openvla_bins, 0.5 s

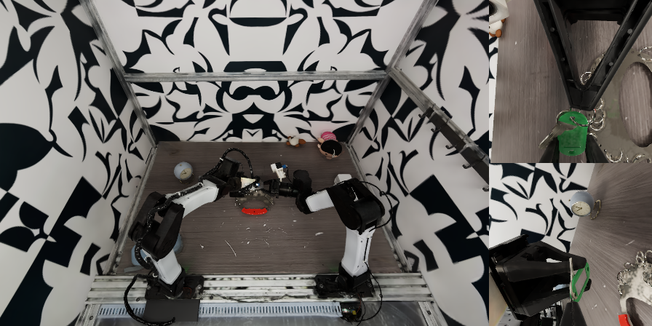R 62 99 889, -97 -10 23, 18 36 92, 1. L 11 95 905, 51 10 85, 0 99 -11, 20. Camera 885, 1 -62 -78

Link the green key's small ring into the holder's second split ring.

129 129 129 126 128 128 0 128 128 128 128 128 129 25
